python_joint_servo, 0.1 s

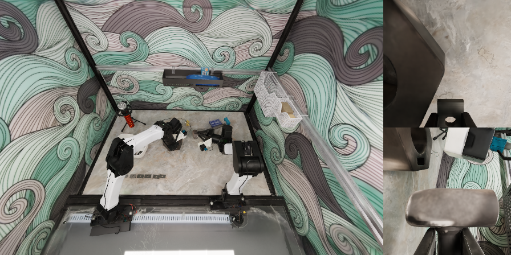R joints -6 97 36 39 -60 -105, 383 -197 154, 55 81 -19, 17 12 98, 20. L joints -43 127 108 -60 3 16, 342 -24 84, 10 -16 -98, -86 -51 0, 22. Camera -146 -61 882, 62 -10 -77, -12 -99 3
right.servo_j([-0.111, 1.693, 0.635, 0.677, -1.044, -1.830])
right.gripper.move(0.020)
left.servo_j([-0.758, 2.217, 1.878, -1.046, 0.049, 0.275])
left.gripper.move(0.022)

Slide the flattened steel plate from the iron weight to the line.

right.gripper.move(0.000)
left.servo_j([-0.800, 2.049, 1.649, -0.954, 0.100, 0.436])
left.gripper.move(0.011)
